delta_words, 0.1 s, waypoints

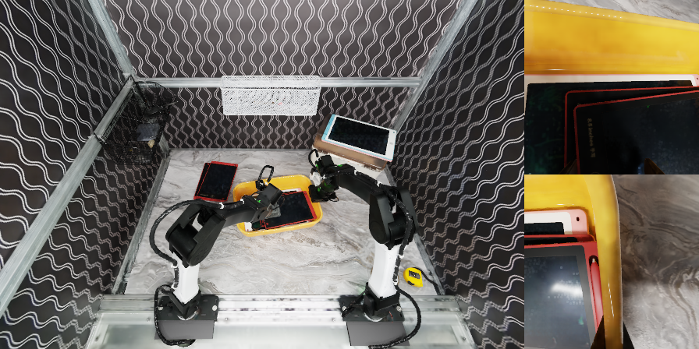R 226 834 522, -18 97 16, 97 16 16, 7. L 25 845 480, 17 85 50, 97 -24 8, 64. Camera 882, 0 78 62, 100 0 0

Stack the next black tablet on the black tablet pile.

R left 4 down 3 near 4 tipnear 2 tipleft 1 close 7 L right 9 up 30 away 9 tipaway 4 ccw 4 tipright 9 close 7
